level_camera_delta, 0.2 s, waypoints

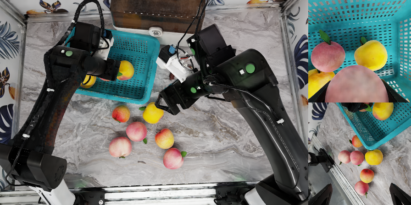R 31 531 115, -58 81 -7, 63 50 60, 89. L -181 666 246, 10 96 26, 96 -3 -29, 74. Camera 787, -2 98 18, 100 2 0

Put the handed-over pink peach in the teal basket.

R500500500500500500499 L482552478480492507459
